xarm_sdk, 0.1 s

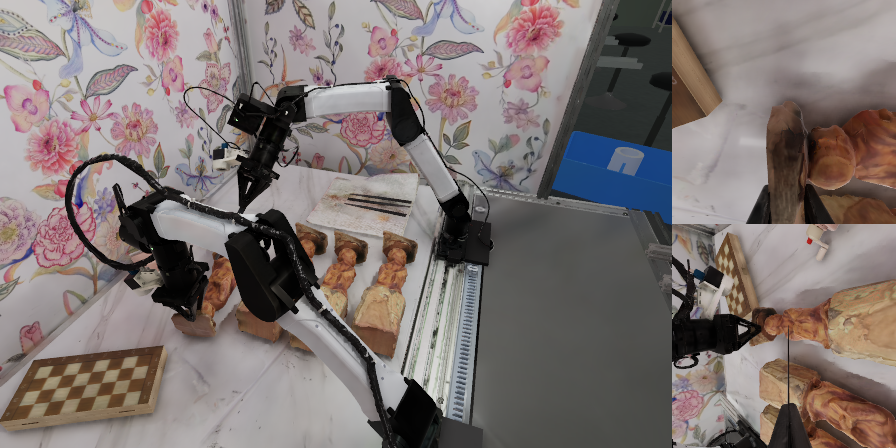R 455 -22 201, 20 66 -73, 1 -74 -67, 1. L 466 198 75, -2 -1 -100, 15 -99 0, 23. Camera 11 595 675, 28 -75 -59, -94 -34 -1
right.set_servo_cartesian([455.4, -22.5, 201.3, -137.5, -9.0, -7.3])
right.set_gripper_position(12)
left.set_servo_cartesian([465.7, 197.8, 75.1, 179.8, 1.1, 8.6])
left.set_gripper_position(209)

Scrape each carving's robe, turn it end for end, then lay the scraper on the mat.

right.set_servo_cartesian([455.2, 6.4, 186.9, -138.6, -8.9, -4.7])
right.set_gripper_position(0)
left.set_servo_cartesian([465.9, 197.9, 74.9, 179.7, 1.1, 8.5])
left.set_gripper_position(0)
